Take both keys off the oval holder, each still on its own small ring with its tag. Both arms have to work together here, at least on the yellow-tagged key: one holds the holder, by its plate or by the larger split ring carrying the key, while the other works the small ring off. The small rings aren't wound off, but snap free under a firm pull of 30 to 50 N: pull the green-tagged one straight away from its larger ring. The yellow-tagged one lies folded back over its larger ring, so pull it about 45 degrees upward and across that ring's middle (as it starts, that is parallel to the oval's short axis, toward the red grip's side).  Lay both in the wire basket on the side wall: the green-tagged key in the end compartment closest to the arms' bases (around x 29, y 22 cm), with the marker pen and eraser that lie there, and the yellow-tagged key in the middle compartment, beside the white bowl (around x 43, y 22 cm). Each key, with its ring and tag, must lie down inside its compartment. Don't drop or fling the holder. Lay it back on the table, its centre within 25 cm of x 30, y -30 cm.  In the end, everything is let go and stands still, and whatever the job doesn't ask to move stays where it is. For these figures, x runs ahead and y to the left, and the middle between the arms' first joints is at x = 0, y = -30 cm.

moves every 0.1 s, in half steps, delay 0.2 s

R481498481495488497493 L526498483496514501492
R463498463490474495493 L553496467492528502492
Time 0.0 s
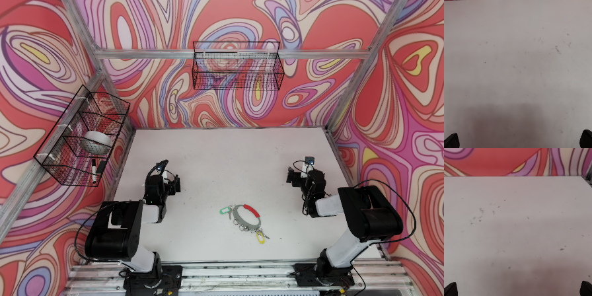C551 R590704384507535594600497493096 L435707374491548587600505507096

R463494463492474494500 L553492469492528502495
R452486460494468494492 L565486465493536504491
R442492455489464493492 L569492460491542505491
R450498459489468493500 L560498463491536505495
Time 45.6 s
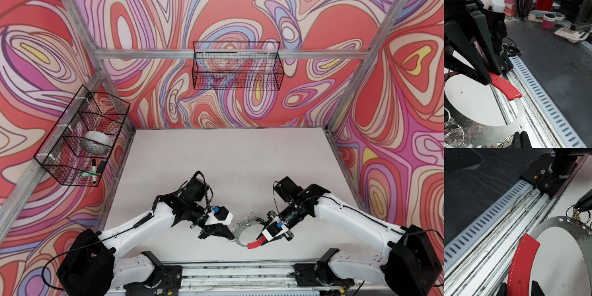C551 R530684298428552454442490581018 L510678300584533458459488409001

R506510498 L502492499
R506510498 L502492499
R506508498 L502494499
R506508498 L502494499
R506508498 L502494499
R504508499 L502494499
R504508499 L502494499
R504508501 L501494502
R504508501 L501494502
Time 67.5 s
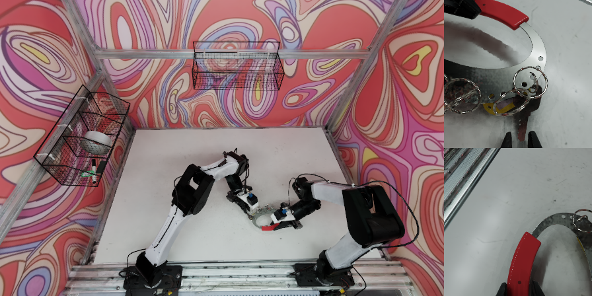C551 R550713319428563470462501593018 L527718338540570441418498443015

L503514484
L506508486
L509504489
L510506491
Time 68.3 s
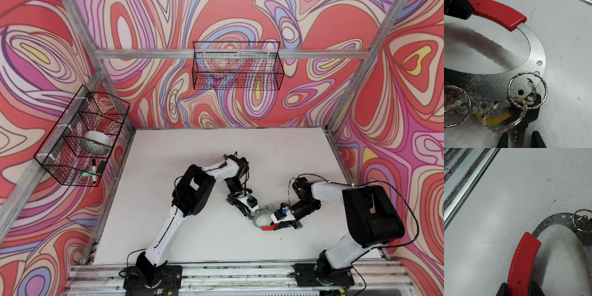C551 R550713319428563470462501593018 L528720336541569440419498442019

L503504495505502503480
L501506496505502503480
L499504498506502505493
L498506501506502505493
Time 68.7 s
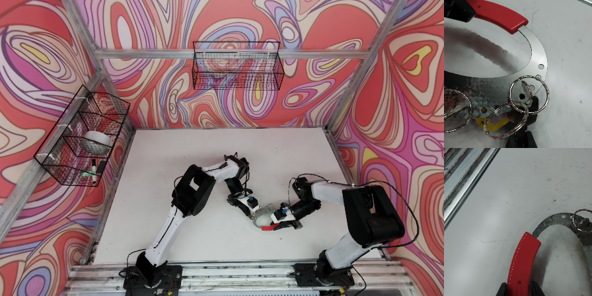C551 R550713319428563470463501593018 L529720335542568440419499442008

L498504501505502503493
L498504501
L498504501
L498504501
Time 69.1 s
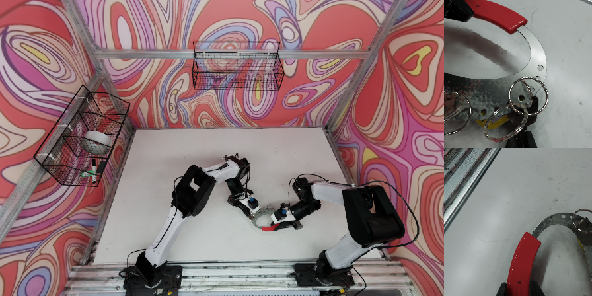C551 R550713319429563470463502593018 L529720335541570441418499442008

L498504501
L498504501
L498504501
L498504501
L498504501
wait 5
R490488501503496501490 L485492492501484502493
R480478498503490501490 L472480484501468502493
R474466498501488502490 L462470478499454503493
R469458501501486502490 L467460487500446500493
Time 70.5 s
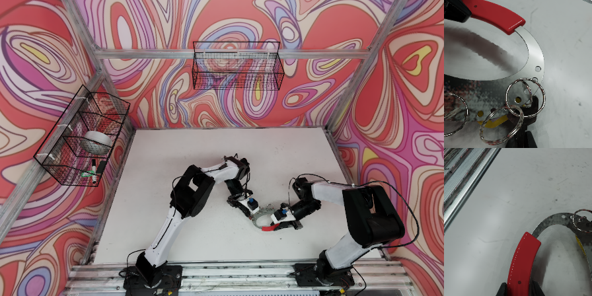C551 R549713319429563469462502592018 L527720333542571443420500440008

R471454507503488501490 L473456494501444497493
R471452507503490501490 L473454494499442496493
R472454504501490502490 L473454494497442497493
R471454503500490500490 L474456491497442497493
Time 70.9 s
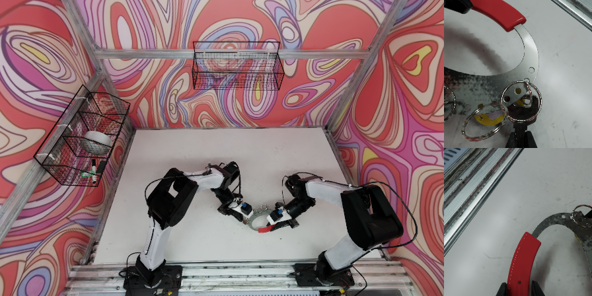C551 R545709317433564462452501588018 L520716328553572456437499423008

R471454503498490501490 L472454492496442495493
R471452501498490501490 L472454492496442495493
R485466500497496497490 L473474502496454501493
R501480496494500494490 L476496510494468508493
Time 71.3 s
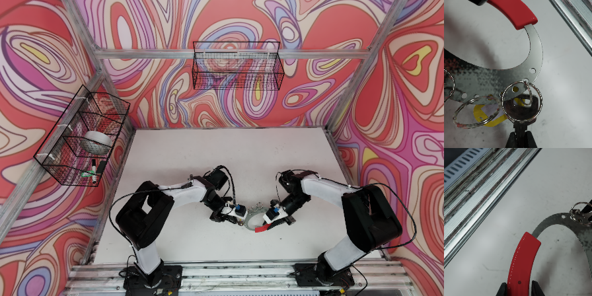C551 R540703316436564457445500583018 L513710324563573473460500408008

R514492491491502490490 L476514516491478513493
R521496485490502488490 L469524514493482517493
R525498480487500485490 L460530514494484521493
R528500477486500483490 L452536513495484525493
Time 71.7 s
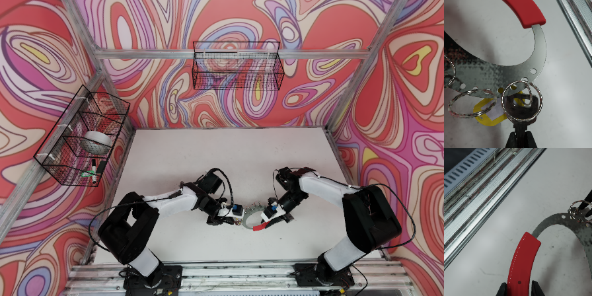C551 R539701317437564457444500583018 L511708323565573481472499404008

R532500473484500482490 L443542513494484529493
R530502476488498483490 L456530507492486521493
R527504479490498482490 L475516508493492513493
R524504482493496485490 L485508505494494506493
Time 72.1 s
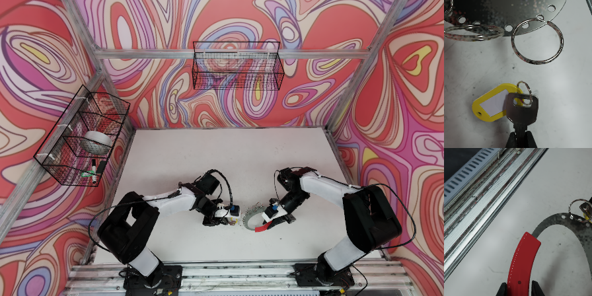C551 R541700315438564455445506583018 L504713324557581485480496402008

R522506485493496485490 L489506504495494504493
R522506485493498485490 L489506504495494504493
R524506484495498485490 L487506504493494504493
R524506484493498485490 L487506506495494504493
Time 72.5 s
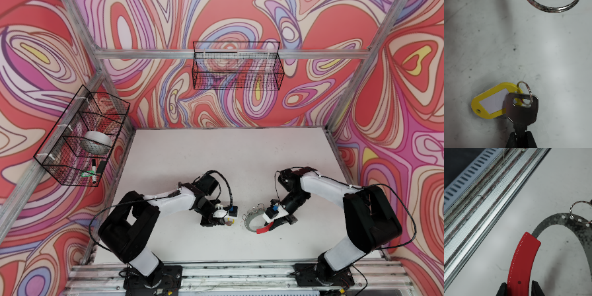C551 R542701314440565453445509583018 L501716325552584486482494402008

R524506484493498485490 L492504507494494502493
R522506483494498487490 L497502503494496500493
R518506484494498487490 L499498503493496498493
R518506484495498489490 L501496502492496496493
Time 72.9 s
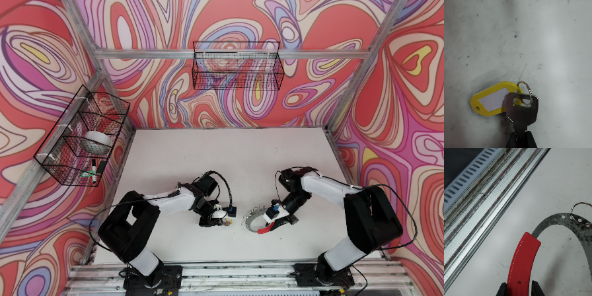C551 R543701314442566453445510583018 L499717325549586487484494401008

R518506484495498489490 L503496503494496495493
R518506484495496489490 L503496503494498495493
R515506487495498489490 L504494501494498495493
R512506490496498493490 L506494500496500493493
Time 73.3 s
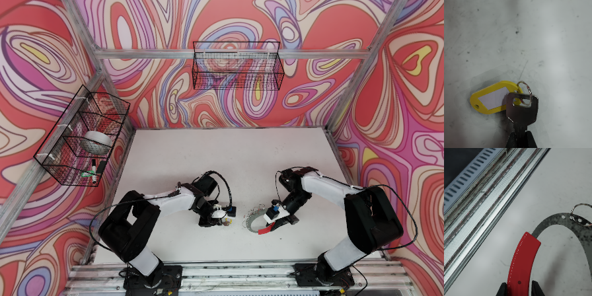C551 R543701314443567453445511583018 L498718325548587487486493401008

R506504494 L509490501498500492493
R503502497 L509490501498502494493
L509492501
L507494502
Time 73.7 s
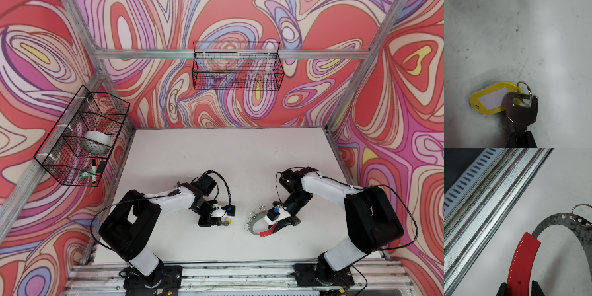C551 R545701312446568451445515582018 L498718325549586486487491401008

L506494505
L503496503
hold
hold
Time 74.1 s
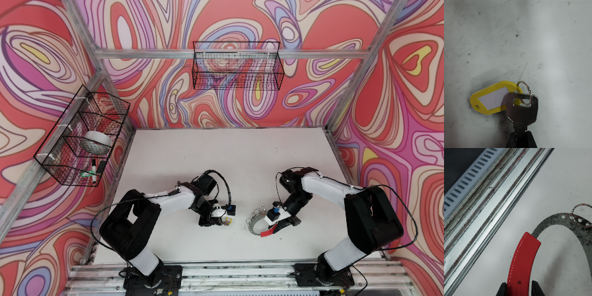C551 R545701312446568451445515582018 L499717325550585485486491401008

hold
hold
hold
hold
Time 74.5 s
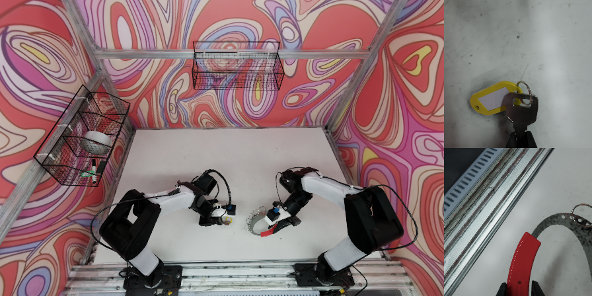C551 R545701312446568451445515582018 L499717325550585485486491401008

hold
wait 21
R499524517504508505490 L504506505504506507493
R499550532508514512490 L507512508510514514493
R501572544509520516490 L508516512515520521493
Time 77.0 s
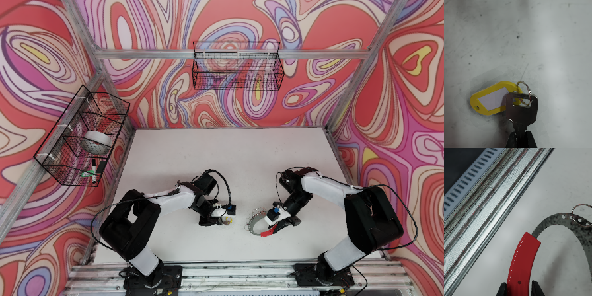C551 R545702312446568451445515582018 L499717326550585485486491401008

R500582548514520519490 L507518508516524524493
R495576550519518519490 L502518508516522524493
R492570549521516521490 L500518506514520525493
R490554536517510516490 L496518501511514522493
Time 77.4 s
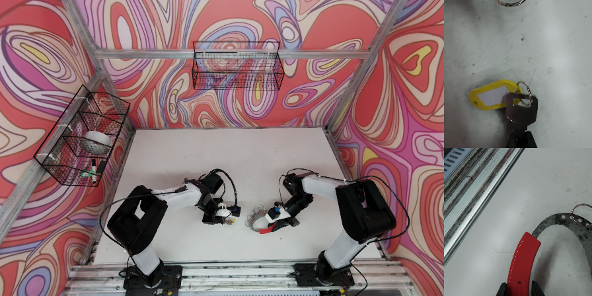C551 R547712317437565458453512588018 L502718328542589486477496403008

R491540526514506510490 L493518498506508519493
R492522515511502507490 L490514495504504513493
R494510508506502505490 L493508498502502508493
R496506501503500503514 L496504499502500506514
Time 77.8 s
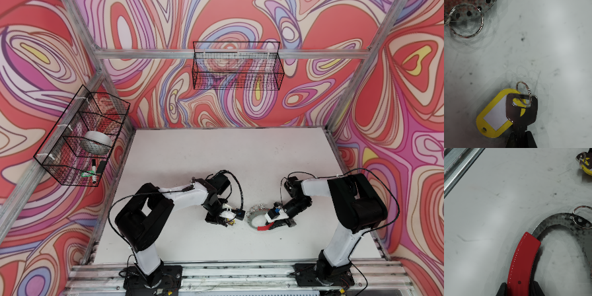C551 R546720322431564465457503590018 L503720328534593488470498405008

R499506498 L495504497
R499506496501500502496 L497504497
R501506496500500500488 L497504497501500504490
R501506496500500500494 L497504497501500502489
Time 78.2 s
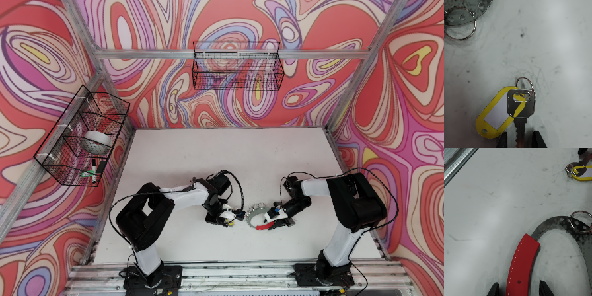C551 R546720323430563467457501590027 L503721328532594488470499405020

R503506495 L497502497499500503494
R503504497 L497502499
R503506497 L497502499
R504504499
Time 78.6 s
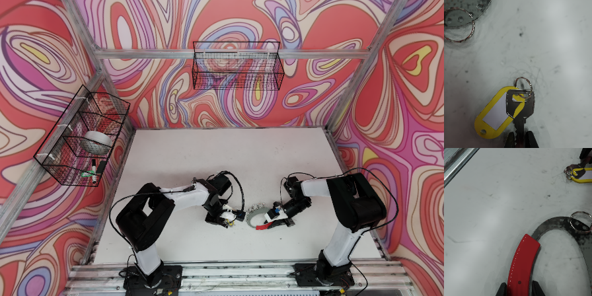C551 R545720323429562467458500591019 L502721328531594489469499405010

R504504499499500496517 L500500500500500500510
R504504499499500496517 L500500500500500500510
R504504499499500498510 L501500502502500499506
hold
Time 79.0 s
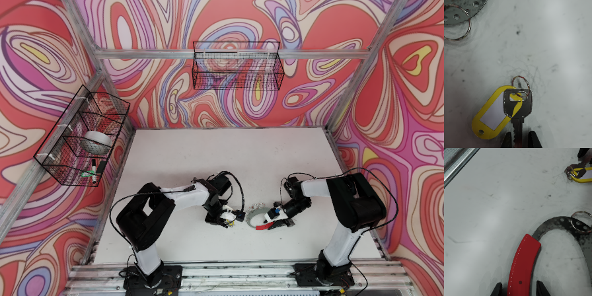C551 R545720323429562467458500591026 L502721328531594488469498405014

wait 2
R502484499 L501486502500500492500
R502464499 L503474501498500486500
R504444501501502497500 L504464501495500476500
R505426503 L510454497492500467500
R502434506 L510458493492502469500
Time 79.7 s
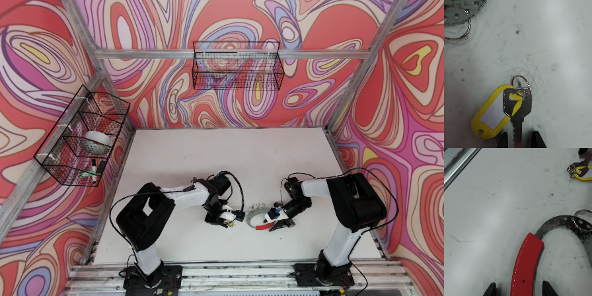C551 R546720322430563466458502591035 L502721328532594487470498405019

R505440503500508500500 L512468486491504469500
R508446498498510501500 L512476484489504472500
R509444501498512501500 L510478484492504473500
R506448500498512501500 L511476488494504473500
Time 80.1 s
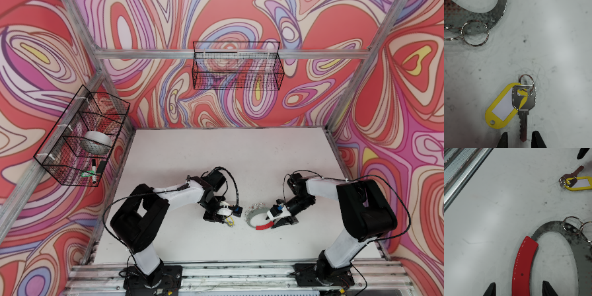C551 R547713323430564469459500591035 L503717329542590485471498404019

R504454501498512501500 L513476488494504475500
R503458501498510501500 L512474490495504476500
R503460503498510501500 L510476491495502478500
R501466502498508501500 L511472488492502469500
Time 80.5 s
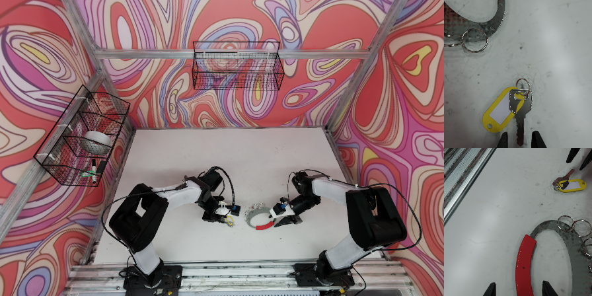C551 R549709323429565472463500593035 L503717328547586483470497405019

R499470504499506503500 L513468488490502461500
R495474506 L515466489489504459500
R495476506 L516468491494504468500
R494476506 L515470489499506475500
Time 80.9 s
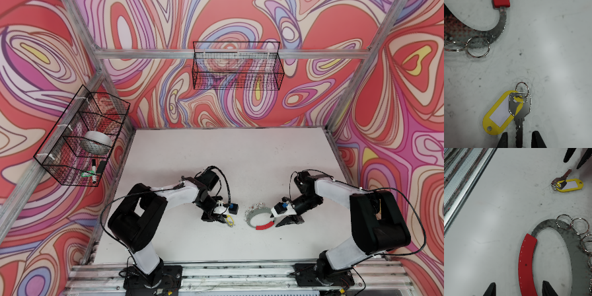C551 R550707322429565473466501594035 L503716328554582480471496404019

R494476508 L510476486498504482500
R494478506 L507480487498504486500
R495484504 L505480490498504486500
R496490499 L506480492498502488500
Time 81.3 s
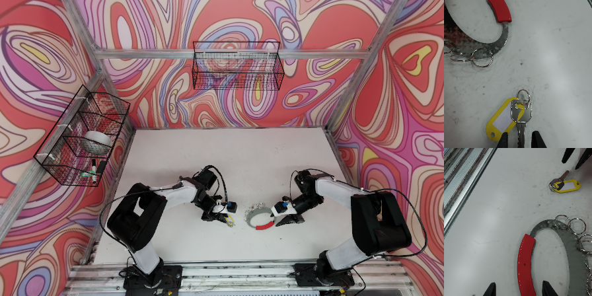C551 R550705323429565474467501594035 L504714328561576479471497404019

R496494499 L504482492499502490500
R496496501 L503488495500502494500
R496496501 L501494497
R497498503
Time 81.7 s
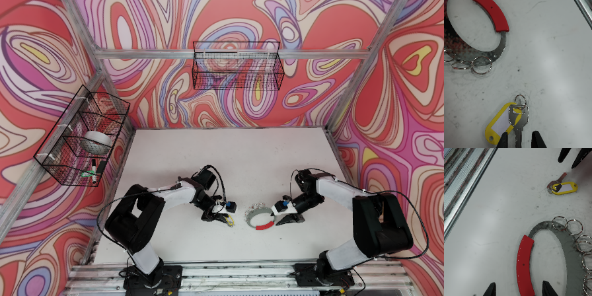C551 R550704323429565474467502594035 L505712327564573478469498405019

hold
hold
hold
hold
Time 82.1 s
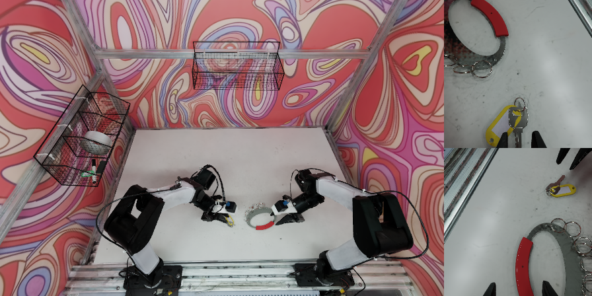C551 R549703323428564474467501595035 L505711327565572478469499405019

L517512493500494500500
L531520486499488498500
L538522486499486498500
L541516496501486497500
L537512512506484498500
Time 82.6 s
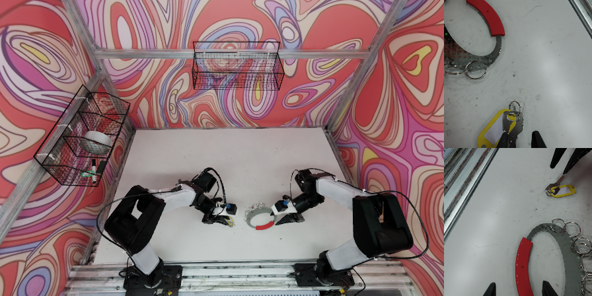C551 R549703323428564474468501595035 L507714324566572477470497405019

L531514513506484500500
L521514512505488503500
L513516515505490503500
L507520517505492503500
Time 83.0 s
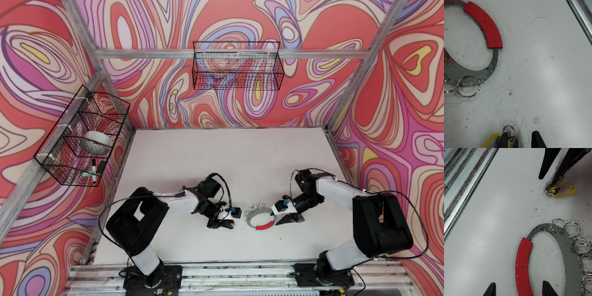C551 R549703323428564474468501595035 L511715322568570480474497403019

L504524513504494505500
L503530510502496506500
L503534510502496506500
L502532508502496506500
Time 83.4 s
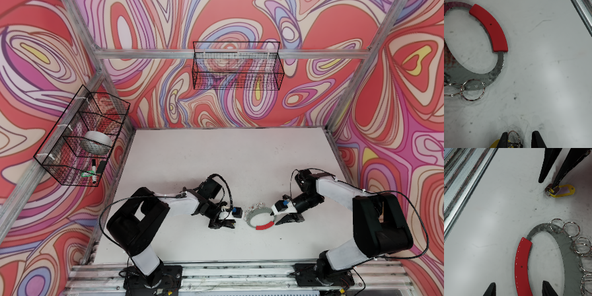C551 R549703323428564475468501595035 L512716323570569482476498403019

L502526508502496506500
L502518508504496505500
L502516508504496505500
L500516506502496506500
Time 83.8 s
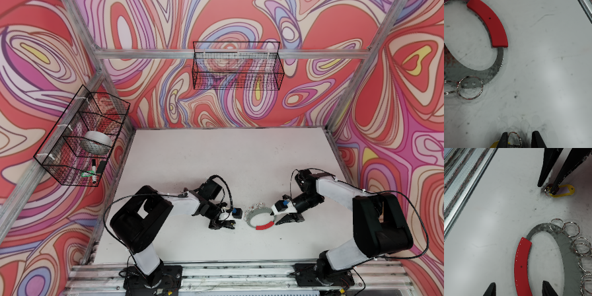C551 R549703323428564475468501595035 L512718323569570482476498403019

L500516506502496506480
L502514506502498506480
L501510504501498504494
L499510503
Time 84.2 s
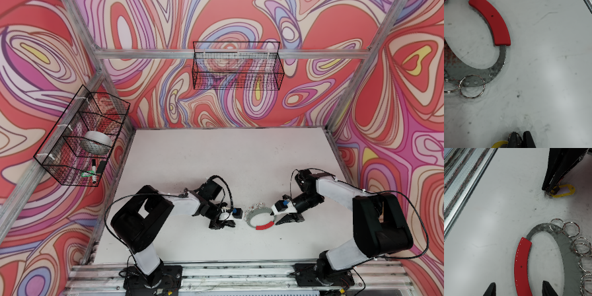C551 R549703323428564475468501595035 L513719324569570483477498403006

L496510501497498505500
L494510500497498505500
L494510500498498507498
L493510498498498507498
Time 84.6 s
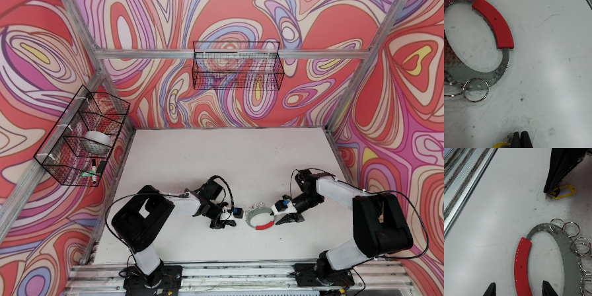C551 R549703323428564475468501595035 L513719324570570484477500403003

L493510498498498507498
L491510499497498505498
L491510499
L493510498
L491510499
L491510497
L491510497
L491510497
L491510497
L491510497
L492510496
L492510496
L492510496
L492510496
L492510496
L486484496499490503498
L480460498498480501498
L475438499497472499498
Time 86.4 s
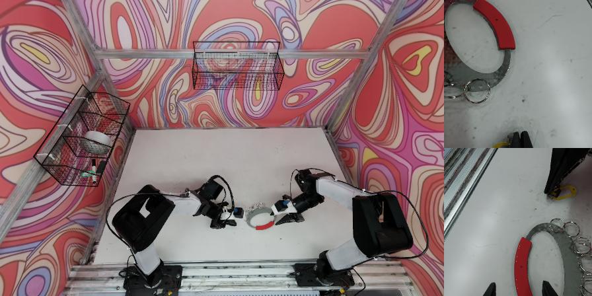C551 R549704323428564475468501595035 L514719325570570484478500403003

L475416501500468492498
L482398516503466484498
L479394525504462480498
L470398539505458482498
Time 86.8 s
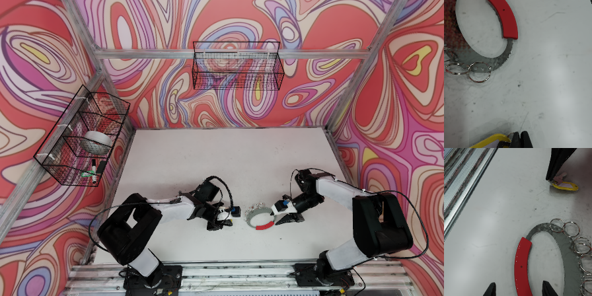C551 R549704323428564475468501595035 L509714324568573492491497400003

L464402545505454482498
L457404549507452483498
L455404550507452483498
L453404552509452482498
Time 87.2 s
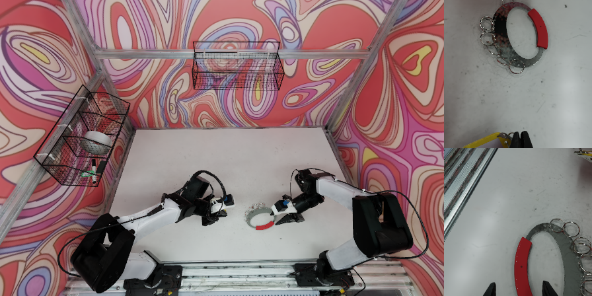C551 R549704323428564475468501595035 L503702330570570510515500401002

L454404554509452482498
L455396558513452481498
L458386561517454482498
L457374566521454481498
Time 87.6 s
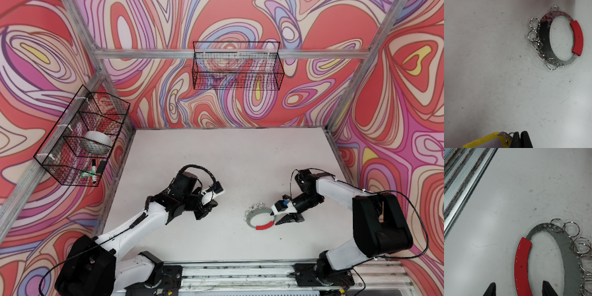C551 R549704323428564475468501595035 L494695336566570527538499408002

L457372566521452481498
L453374565521452481498
L452376563522452483498
L450374562522452483498
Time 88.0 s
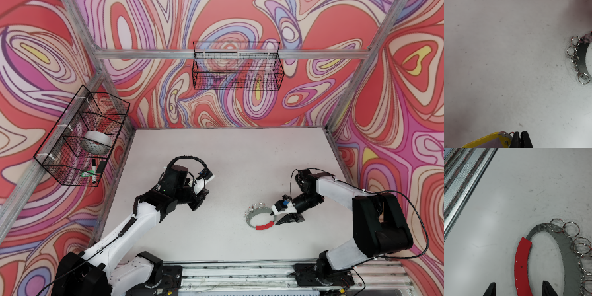C551 R549704323428564475468501595035 L486686345558568545561500421002

L447372560524450484498
L444372557524450484498
L441374554524450484498
L439376552524450484498
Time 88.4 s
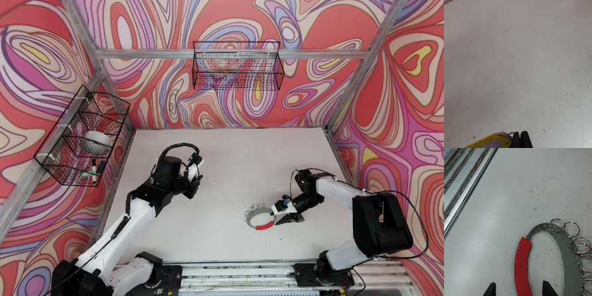C551 R549704323428564475468501595035 L477676354545566560580501440002

L439380552525450486498
L438386551524450488498
L436388549525450492498
L433388546525450494498
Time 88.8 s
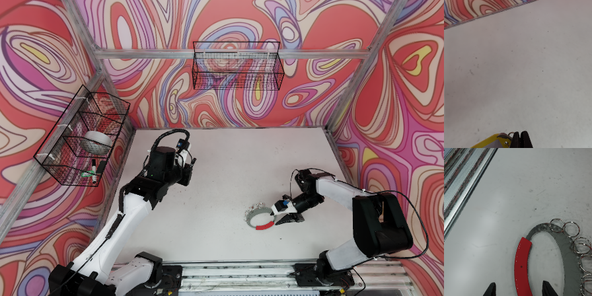C551 R549704323428564475468501595035 L467665361528563573593502463002

L430386545527448494498
L429388541527448494498
L426388538526448496498
L423390536526448496498
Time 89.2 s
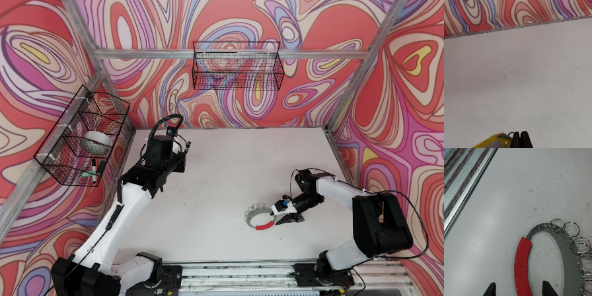C551 R549704323428564475468501595035 L456656369504560580600504492002

L423392534526446496498
L422394531526446496498
L420396527526446496498
L420398525527446498498
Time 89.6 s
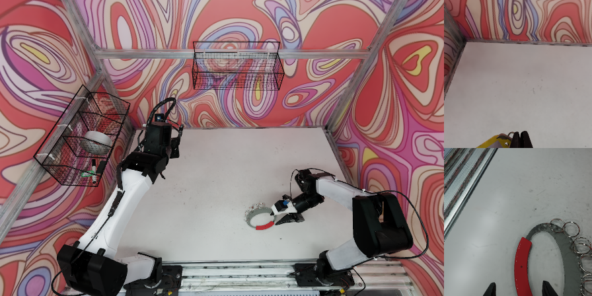C551 R549704323428564475468501595035 L445647376481557580598507519002

L419400521525446499498
L420406519525448499498
L419412515525446499498
L414420508526448496498
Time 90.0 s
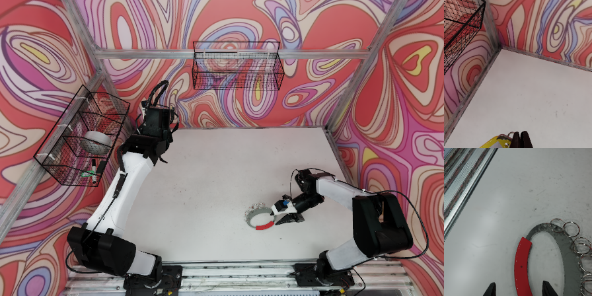C551 R549704323428564475468501595035 L434638382459553574589508544002

L412424506527448494498
L407432504530450489498
L406436502533452486498
L436446495528466489498
